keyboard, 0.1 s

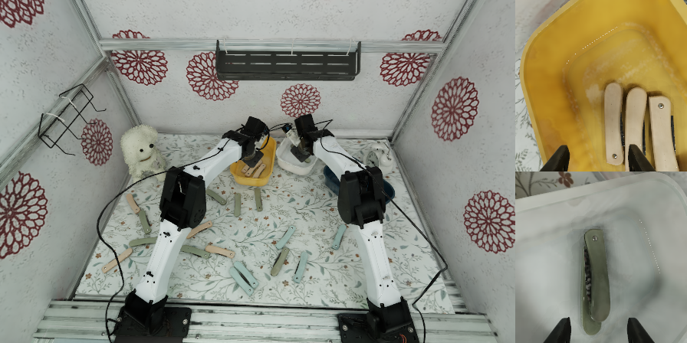R 178 722 702, 6 79 61, 74 -44 51, 46. L -42 710 662, 1 81 58, 78 36 -52, 46. Camera 792, -1 77 63, 100 1 0

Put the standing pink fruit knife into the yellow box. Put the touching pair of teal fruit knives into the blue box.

R> a4 r6 s12 k1 L> a3 r7 s7 e1
